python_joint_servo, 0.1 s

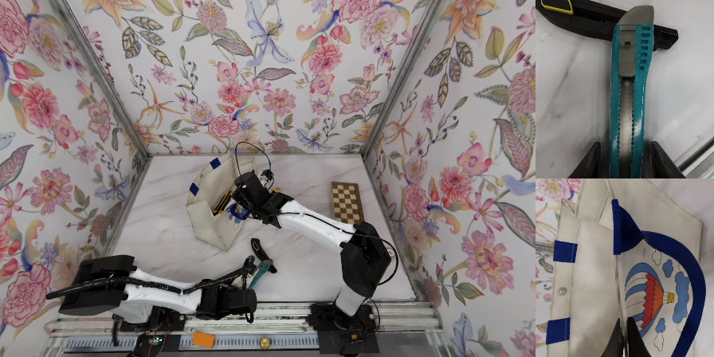R joints 47 96 77 -18 14 74, 352 31 209, 70 41 -58, -22 -65 -73, 6. L joints -88 87 36 -16 -27 -46, 85 15 14, 46 -33 -82, -59 -81 -1, 46. Camera -138 -58 873, 64 -1 -77, -1 -100 0
right.servo_j([0.827, 1.674, 1.343, -0.319, 0.250, 1.295])
right.gripper.move(0.006)
left.servo_j([-1.543, 1.520, 0.620, -0.277, -0.479, -0.802])
left.gripper.move(0.046)

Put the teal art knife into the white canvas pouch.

right.gripper.move(0.000)
left.servo_j([-1.537, 1.534, 0.609, -0.248, -0.457, -0.776])
left.gripper.move(0.042)
